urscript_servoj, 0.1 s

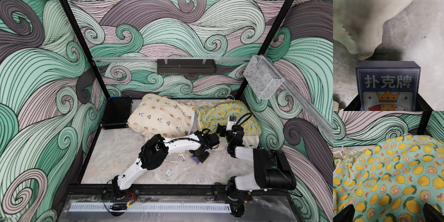R joints -4 82 21 39 5 0, 377 -342 114, 93 -14 -35, -14 -99 2, 93. L joints -68 134 112 -59 -3 -20, 198 -144 37, 11 -12 -99, -73 -68 0, 59. Camera -153 45 866, 66 1 -75, 1 -100 -1
servoj([-0.0626, 1.4275, 0.3677, 0.6845, 0.0792, 0.0037]) # right
rq_move(0) # right
servoj([-1.1825, 2.3425, 1.9524, -1.0338, -0.0572, -0.3513]) # left
rq_move(93) # left

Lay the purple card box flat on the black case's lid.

servoj([-1.1793, 2.3143, 1.9890, -1.0818, -0.0551, -0.3482]) # left
rq_move(99) # left
